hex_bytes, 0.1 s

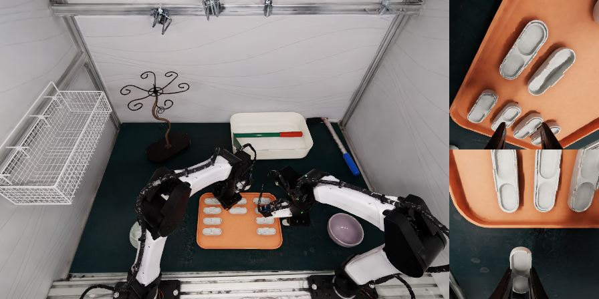R 244 797 348, 1 100 -1, 2 1 100, 18. L 8 802 416, -3 100 -4, 58 -1 -82, 37. Camera 865, 1 76 65, 100 -1 0

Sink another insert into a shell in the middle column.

86681D801800800800DDA7C27967FB7F880970D961
